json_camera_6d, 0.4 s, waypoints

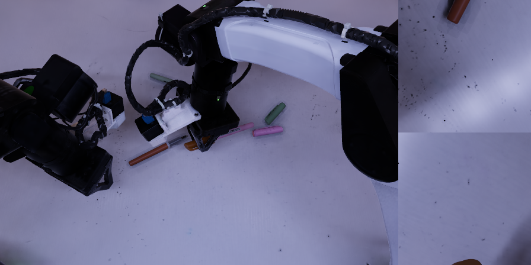R 3 13 722, -11 66 74, -44 -70 56, 17. L -167 70 673, 22 40 89, 85 37 -37, 39. Camera 695, 0 -53 -85
{"right": {"position": [0.003, 0.013, 0.722], "rotation": [-0.889, 0.267, -0.372, -0.444, -0.699, 0.560], "gripper": 0.017}, "left": {"position": [-0.167, 0.070, 0.673], "rotation": [0.484, -0.835, 0.261, 0.848, 0.375, -0.375], "gripper": 0.039}}

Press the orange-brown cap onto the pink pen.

{"right": {"position": [0.014, 0.016, 0.728], "rotation": [-0.663, 0.617, -0.424, -0.744, -0.479, 0.466], "gripper": 0.001}, "left": {"position": [-0.193, 0.079, 0.674], "rotation": [0.789, -0.546, 0.281, 0.612, 0.668, -0.423], "gripper": 0.039}}
